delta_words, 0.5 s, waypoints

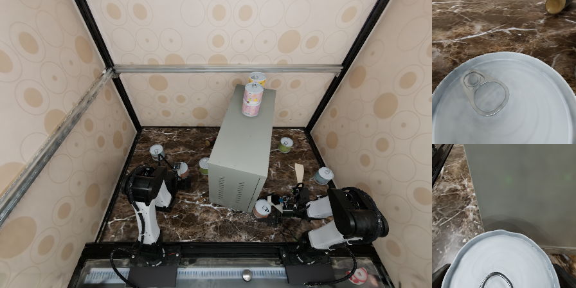R 225 834 311, -91 37 19, 21 1 98, 92. L -183 859 505, 12 48 87, 99 0 -14, 92. Camera 872, 1 76 65, 100 -1 0

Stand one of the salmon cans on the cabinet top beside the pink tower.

R right 0 tipaway 0 open 1 L right 3 up 29 away 11 tipaway 7 tipright 1
